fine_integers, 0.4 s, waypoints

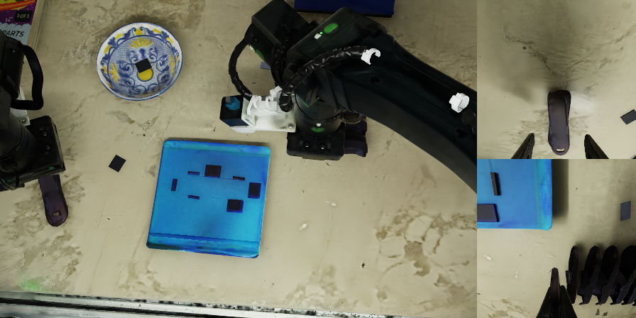R 286 -59 67, 0 0 -100, 99 -11 0, 7. L 247 304 52, -1 0 -100, 32 -95 0, 48. Camera 3 2 860, 31 4 -95, 1 -100 -4
28623,-5937,6651,-23411,-20940,-58,690,24685,30401,5165,-30988,-5019,98,4781

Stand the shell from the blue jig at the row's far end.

28856,-6158,4770,-23437,-20900,-39,0,24859,30549,4456,-30866,-5838,-13,4840
